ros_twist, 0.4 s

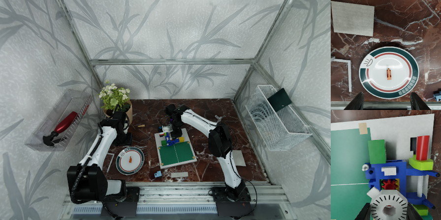R 333 6 92, -4 16 -99, 99 13 -2, 44. L 244 296 153, 13 -1 -99, 0 -100 1, 59. Camera -125 54 902, 64 0 -77, 0 -100 -1

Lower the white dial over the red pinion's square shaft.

right_twist: {linear: {x: -0.001, y: -0.003, z: -0.016}, angular: {x: 0.00, y: 0.00, z: 0.00}}
right_gripper: {position: 0.000}
left_twist: {linear: {x: 0.000, y: 0.000, z: 0.000}, angular: {x: 0.00, y: 0.00, z: 0.00}}
left_gripper: {position: 0.060}
